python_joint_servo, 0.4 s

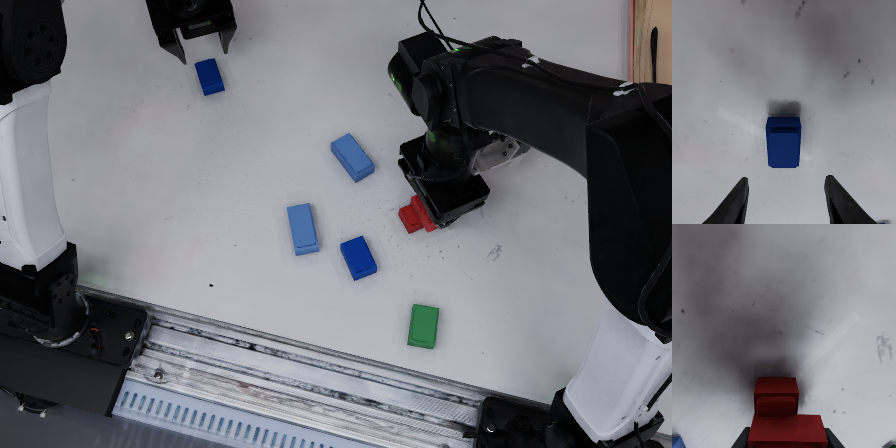R joints 39 108 71 -56 2 88, 254 -105 42, -4 -3 -100, -78 -63 4, 47. L joints -6 122 98 -66 0 -40, 403 257 69, -1 0 -100, 55 -84 -1, 52. Camera -97 -71 720, 40 11 -91, 25 -97 -1
right.servo_j([0.673, 1.892, 1.242, -0.970, 0.028, 1.543])
right.gripper.move(0.047)
left.servo_j([-0.101, 2.133, 1.715, -1.157, 0.002, -0.690])
left.gripper.move(0.052)

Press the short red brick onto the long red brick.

right.servo_j([0.673, 1.872, 1.162, -0.883, 0.031, 1.542])
right.gripper.move(0.033)
